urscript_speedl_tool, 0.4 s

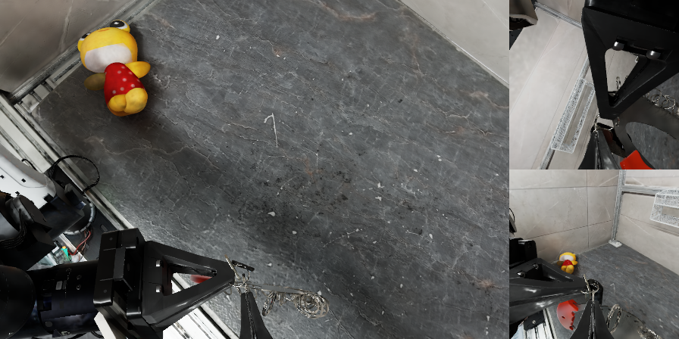R -3 377 -25, -20 18 96, 98 0 20, 1. L -33 379 3, 99 -3 14, 8 92 -39, 2. Camera 750, 0 97 26, 100 0 0

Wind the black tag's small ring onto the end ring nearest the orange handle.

speedl(in_tool([0.000, 0.005, 0.001, -0.02, 0.01, -0.01]), a=5) # right
rq_move(255) # right
speedl(in_tool([0.000, 0.000, 0.000, 0.01, 0.00, 0.01]), a=5) # left
rq_move(255) # left
